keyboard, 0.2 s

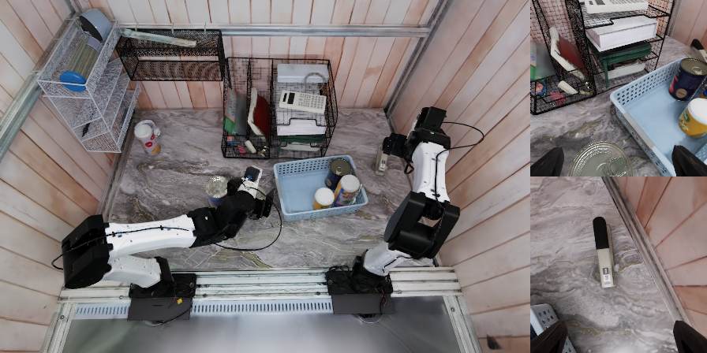R 459 750 561, 24 83 50, 91 -1 -41, 86. L -14 747 430, 40 35 84, 90 1 -43, 86. Camera 948, 1 85 53, 100 -1 0

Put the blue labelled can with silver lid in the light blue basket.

L> a23 f2 w1 k1
